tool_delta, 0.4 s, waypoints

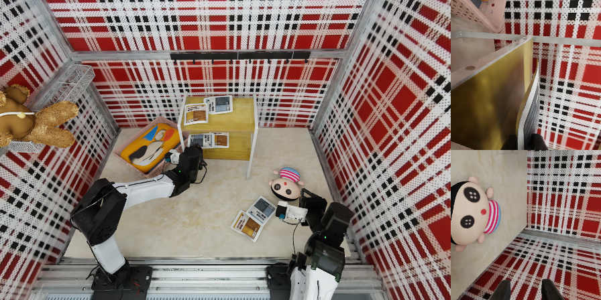R 269 663 337, -2 38 92, -1 -92 38, 25. L -125 684 574, 4 27 96, 0 -96 27, 9. Camera 881, 0 77 63, 100 1 0

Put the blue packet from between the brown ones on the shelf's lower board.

R500500500500500500501 L499488507500499501516
